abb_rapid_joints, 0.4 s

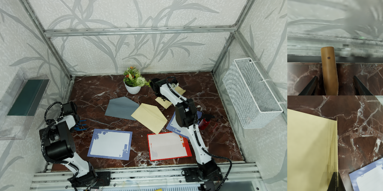R joints 24 151 132 -76 44 65, 490 -217 27, 22 -66 -71, -69 -62 37, 1. L joints 21 101 50 -14 -33 -68, 307 508 25, 15 61 -77, 98 3 21, 56. Camera -110 21 968, 55 -2 -83, -4 -100 -1
T_ROB_R: MoveAbsJ [23.9,150.7,132.4,-76.2,44.3,65.3], vmax, fine, tool0;
T_ROB_R: g_MoveTo 1.1;
T_ROB_L: MoveAbsJ [20.7,100.9,50.2,-14.3,-33.3,-68.4], vmax, fine, tool0;
T_ROB_L: g_MoveTo 55.5;

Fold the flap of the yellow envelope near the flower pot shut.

T_ROB_R: MoveAbsJ [24.5,151.2,133.8,-77.2,44.4,65.2], vmax, fine, tool0;
T_ROB_R: g_MoveTo 0.0;
T_ROB_L: MoveAbsJ [21.4,101.2,48.6,-11.9,-32.1,-67.1], vmax, fine, tool0;
